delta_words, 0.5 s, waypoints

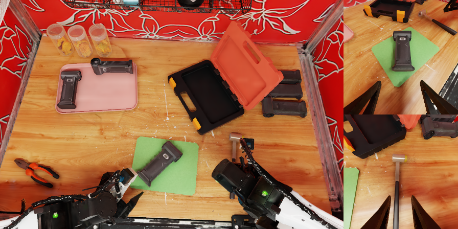R 227 776 176, 16 80 59, 99 -10 -13, 41. L -113 788 118, 54 65 53, 70 0 -71, 81. Camera 852, 1 91 41, 100 -2 0

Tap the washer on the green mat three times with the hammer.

R left 8 up 5 away 8 tipaway 3 cw 2 tipleft 4 close 1 L right 0 tipright 1 open 1
